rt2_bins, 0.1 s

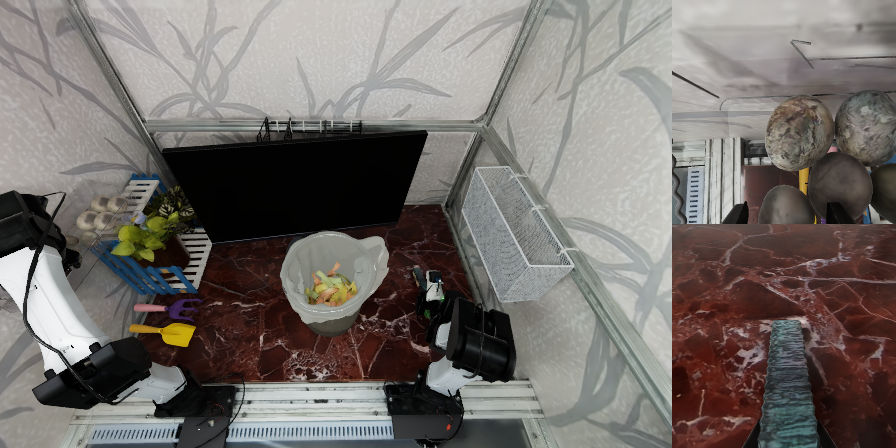R 311 -367 41, 88 3 -47, 4 -100 0, 23. L 162 543 368, 1 62 -78, 100 -5 -2, 43. Camera -122 -65 894, 65 -1 -76, -1 -100 0

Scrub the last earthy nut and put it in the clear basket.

0 128 128 126 127 127 128 200 128 128 128 128 128 128 137
